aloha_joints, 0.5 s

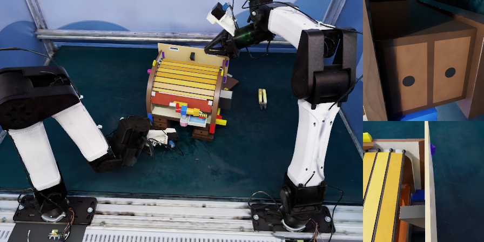R joints 10 112 101 -45 -55 -52, 433 -91 220, 16 86 -49, 98 -19 -1, 5. L joints -57 97 17 56 -46 73, 274 98 60, 94 -15 -30, -29 8 -95, 0. Camera -296 -34 686, 67 3 -74, 4 -100 0
[-1.000, 1.700, 0.293, 0.983, -0.807, 1.279, 0.00, 0.171, 1.963, 1.757, -0.783, -0.968, -0.905, 0.05]

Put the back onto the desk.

[-1.001, 1.695, 0.303, 0.992, -0.808, 1.274, 0.00, 0.175, 1.961, 1.781, -0.799, -1.001, -0.915, 0.00]
